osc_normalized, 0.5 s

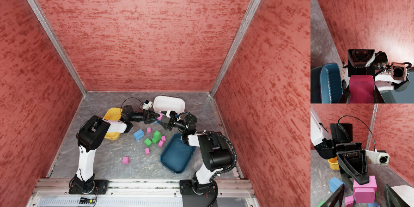R 347 -100 202, 41 91 -1, 90 -41 17, 62. L 349 -83 202, -4 -100 7, -16 8 98, 31. Camera -114 -64 906, 63 0 -78, 0 -100 0

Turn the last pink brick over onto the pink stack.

[0.001, -0.001, -0.002, -0.005, 0.004, -0.003, 1.00, 0.000, 0.000, 0.000, 0.000, 0.000, 0.000, 1.00]
